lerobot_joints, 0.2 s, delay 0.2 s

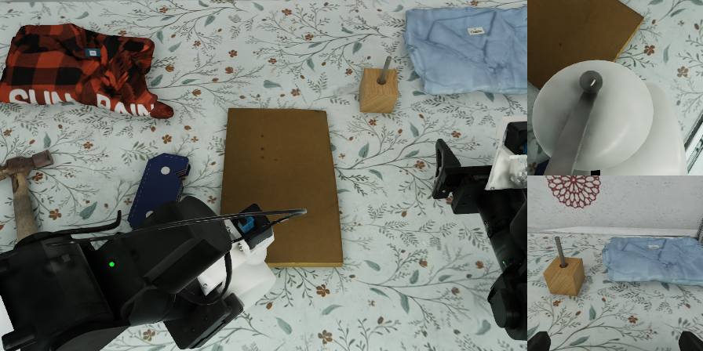R joints -2 91 12 67 -4 -2, 365 -303 111, 98 4 -18, 5 -100 2, 93. L joints -58 73 51 -39 -1 -3, 166 44 127, 28 -41 -87, -82 -57 0, 58. Camera 3 -1 696, 48 -1 -88, 0 -100 1
{"right_j1.pos": -1.6, "right_j2.pos": 90.7, "right_j3.pos": 11.8, "right_j4.pos": 66.9, "right_j5.pos": -4.3, "right_j6.pos": -1.5, "right_grip.pos": 100, "left_j1.pos": -58.3, "left_j2.pos": 72.9, "left_j3.pos": 50.7, "left_j4.pos": -38.6, "left_j5.pos": -1.0, "left_j6.pos": -3.1, "left_grip.pos": 62}

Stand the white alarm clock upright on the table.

{"right_j1.pos": -1.6, "right_j2.pos": 90.7, "right_j3.pos": 11.8, "right_j4.pos": 66.9, "right_j5.pos": -4.3, "right_j6.pos": -1.5, "right_grip.pos": 100, "left_j1.pos": -64.5, "left_j2.pos": 75.4, "left_j3.pos": 48.2, "left_j4.pos": -32.6, "left_j5.pos": -0.4, "left_j6.pos": -2.1, "left_grip.pos": 19}
